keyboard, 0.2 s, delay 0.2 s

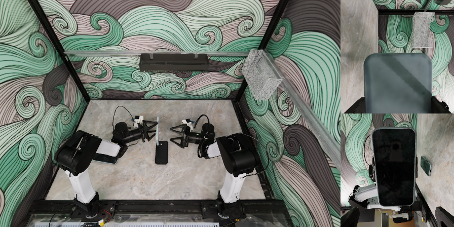R 15 710 454, -99 2 16, 1 100 -4, 92. L -75 710 498, 91 3 40, 2 -100 3, 74. Camera 883, 0 76 65, 100 0 0

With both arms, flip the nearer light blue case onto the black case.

R> d25 r2 e6 L> d2 f8 s4 j8 x18
